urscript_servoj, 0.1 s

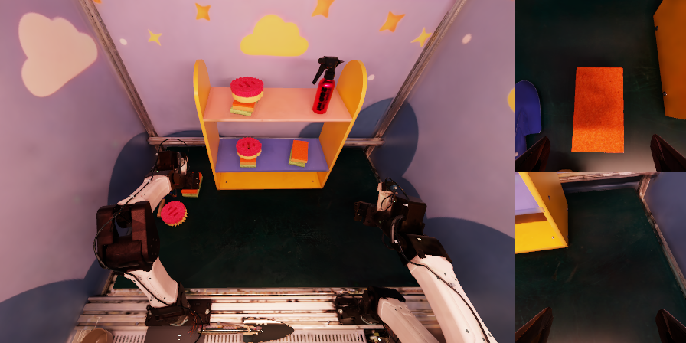R joints -7 50 37 -26 0 1, 288 -347 176, 78 -12 -62, -15 -99 0, 97. L joints 8 104 72 -22 4 6, 460 357 98, 58 0 -82, 0 -100 0, 92. Camera -54 62 799, 63 -1 -78, -1 -100 1
servoj([-0.1207, 0.8718, 0.6536, -0.4503, 0.0066, 0.0094]) # right
rq_move(3) # right
servoj([0.1473, 1.8137, 1.2552, -0.3886, 0.0766, 0.1127]) # left
rq_move(14) # left

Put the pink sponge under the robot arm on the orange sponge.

servoj([0.1375, 1.6397, 1.1348, -0.4669, -0.0122, -0.0250]) # left
rq_move(12) # left
